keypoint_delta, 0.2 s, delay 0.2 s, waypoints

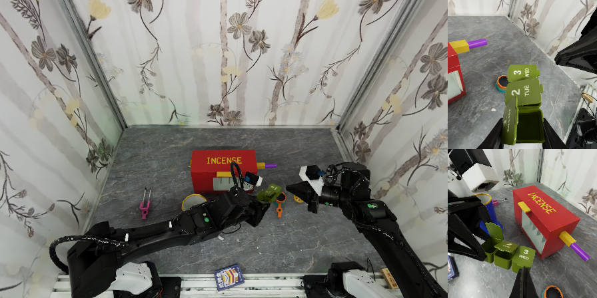R 222 645 365, -85 35 39, 42 0 91, 0. L 133 687 336, 74 46 49, 66 -38 -64, 39. Camera 891, 1 77 63, 100 -1 0

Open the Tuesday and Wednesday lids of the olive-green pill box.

R491509503502486516504486515 L501482494487490534486494514
